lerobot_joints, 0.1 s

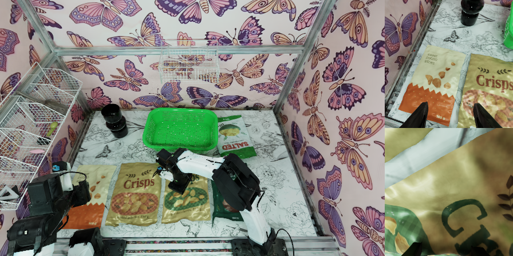R joints 52 119 86 -58 1 -10, 236 -6 35, -2 -1 -100, 89 -46 -1, 44. L joints 9 28 48 -65 -5 -4, 162 345 230, 69 19 -70, 26 -97 0, 55. Camera -112 -54 895, 63 0 -78, -1 -100 0
{"right_j1.pos": 52.1, "right_j2.pos": 119.1, "right_j3.pos": 85.5, "right_j4.pos": -57.7, "right_j5.pos": 0.8, "right_j6.pos": -10.4, "right_grip.pos": 47, "left_j1.pos": 8.8, "left_j2.pos": 27.8, "left_j3.pos": 47.8, "left_j4.pos": -64.8, "left_j5.pos": -5.1, "left_j6.pos": -3.7, "left_grip.pos": 58}

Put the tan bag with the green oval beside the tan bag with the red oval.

{"right_j1.pos": 52.6, "right_j2.pos": 120.6, "right_j3.pos": 84.0, "right_j4.pos": -54.1, "right_j5.pos": 1.1, "right_j6.pos": -10.0, "right_grip.pos": 46, "left_j1.pos": 8.8, "left_j2.pos": 27.8, "left_j3.pos": 47.8, "left_j4.pos": -64.8, "left_j5.pos": -5.1, "left_j6.pos": -3.7, "left_grip.pos": 58}
